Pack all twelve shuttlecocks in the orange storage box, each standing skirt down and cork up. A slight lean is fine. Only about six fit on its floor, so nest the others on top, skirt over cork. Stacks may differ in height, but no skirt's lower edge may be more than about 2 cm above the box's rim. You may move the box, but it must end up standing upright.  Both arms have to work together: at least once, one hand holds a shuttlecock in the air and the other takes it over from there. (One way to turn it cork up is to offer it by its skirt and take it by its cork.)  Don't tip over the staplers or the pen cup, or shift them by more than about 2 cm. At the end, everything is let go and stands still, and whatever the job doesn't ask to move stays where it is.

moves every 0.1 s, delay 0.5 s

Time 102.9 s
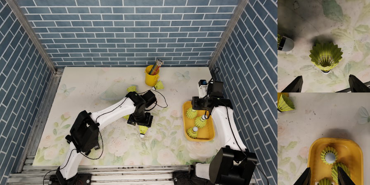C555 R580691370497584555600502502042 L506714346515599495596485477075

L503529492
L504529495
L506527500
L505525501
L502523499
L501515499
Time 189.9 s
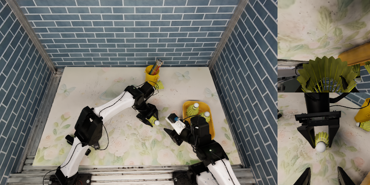C555 R536688335443556560567489574042 L524707347554578470566483574047

R496490504507497501500 L502480495500499496500
R496491503506498502500 L501481495500500496500
R496491503506498502500 L501482494500500497500
R497492503506498501500 L501484495
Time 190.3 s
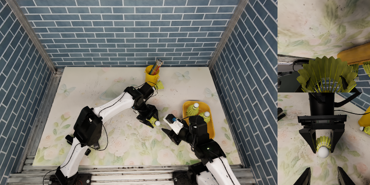C555 R534690336439554557562488577042 L524707346557576467562487578047

R498493503505499501500 L500490496
R498496502503499501500 L500497498
R499498501 L499502499
L499504499
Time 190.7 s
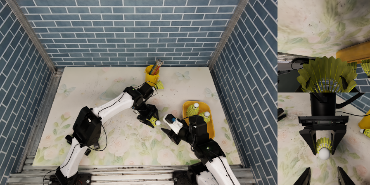C555 R533689337438553558561486578042 L525705346559574468560487579047

L499503499
L499503500
L499503500
L499503500
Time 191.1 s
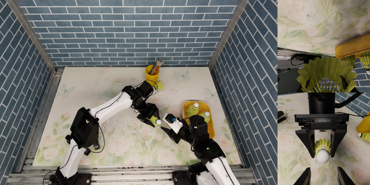C555 R533687337437550559560484578042 L525701345561573468560484579047

L500503501
L500503501
L500502501
L500503501
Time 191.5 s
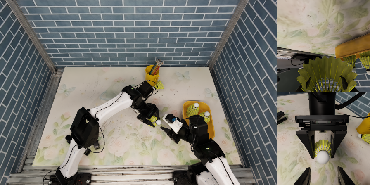C555 R532687337436549559560483578042 L525701345560573468560485579047

R496505502 L500502501
R492509504 L500502501
R489512510 L500502501
R487512514 L500502501
R489508518501504500500 L500502501
R490504518503504500500 L500502501
R494499516504505501500 L500502501
